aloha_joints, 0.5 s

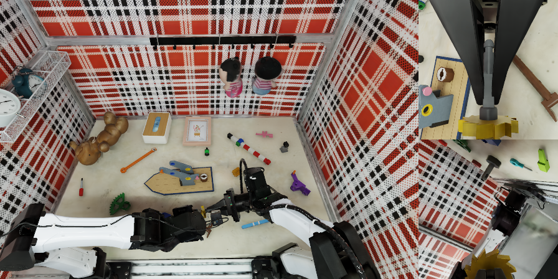R joints 23 69 25 -4 -65 101, 168 -70 144, -8 95 -30, -81 -24 -53, 8. L joints -81 81 55 -30 -32 12, 144 -27 161, 60 -39 -70, -80 -24 -55, 14. Camera -133 -64 879, 64 0 -77, -1 -100 -1
[-1.411, 1.407, 0.962, -0.528, -0.565, 0.214, 0.15, 0.395, 1.203, 0.436, -0.067, -1.143, 1.762, 0.08]

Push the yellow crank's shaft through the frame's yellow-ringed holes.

[-1.411, 1.407, 0.959, -0.528, -0.564, 0.214, 0.00, 0.395, 1.203, 0.436, -0.067, -1.143, 1.762, 0.30]
